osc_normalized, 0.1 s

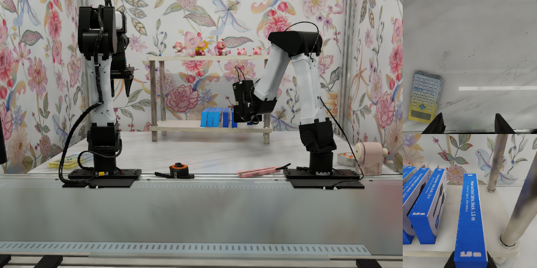R 413 -138 125, 96 -14 -22, -13 -99 7, 22. L 277 322 221, 19 0 -98, -2 -100 0, 49. Camera -1071 -17 333, 98 4 -19, 4 -100 -1

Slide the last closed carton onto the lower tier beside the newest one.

[-0.001, -0.002, 0.002, 0.000, 0.000, 0.000, 0.58, 0.000, 0.000, 0.000, 0.000, 0.000, 0.000, -0.07]
